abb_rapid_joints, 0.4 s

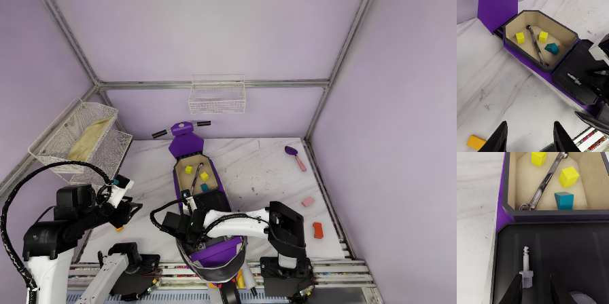R joints 80 100 74 -41 38 51, 163 66 137, 65 20 -73, 34 -94 4, 29. L joints 5 35 66 -81 23 25, 136 246 273, 64 -35 -68, -48 -88 -1, 41. Camera -142 -89 869, 65 2 -76, 2 -100 -1
T_ROB_R: MoveAbsJ [79.7,99.9,74.4,-40.9,37.9,51.4], vmax, fine, tool0;
T_ROB_R: g_MoveTo 28.8;
T_ROB_L: MoveAbsJ [4.7,34.8,65.9,-80.5,23.1,24.8], vmax, fine, tool0;
T_ROB_L: g_MoveTo 41.4;

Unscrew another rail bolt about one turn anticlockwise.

T_ROB_R: MoveAbsJ [78.2,93.1,84.7,-75.1,18.7,73.9], vmax, fine, tool0;
